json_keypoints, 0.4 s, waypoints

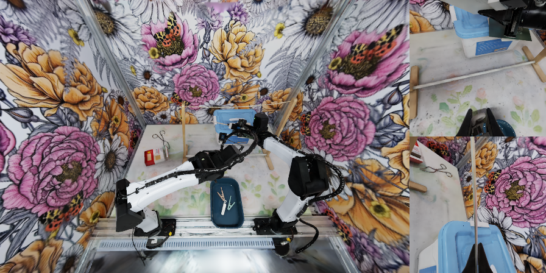R 487 -99 253, 55 80 -22, 63 -23 74, 2. L 265 -29 274, 75 -24 -62, -24 -97 7, 17. Camera -67 58 795, 65 -1 -76, -1 -100 0
{"right": {"points": [420.6, -195.5, 279.5, 480.1, -96.4, 245.2, 493.8, -101.4, 261.3]}, "left": {"points": [175.3, -1.0, 348.7, 260.7, -47.4, 275.8, 269.8, -11.2, 273.1]}}

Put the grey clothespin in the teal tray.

{"right": {"points": [406.4, -223.4, 299.0, 491.0, -148.6, 257.2, 499.1, -150.2, 275.4]}, "left": {"points": [151.3, -18.2, 300.4, 237.6, -60.4, 226.5, 242.4, -26.4, 220.8]}}
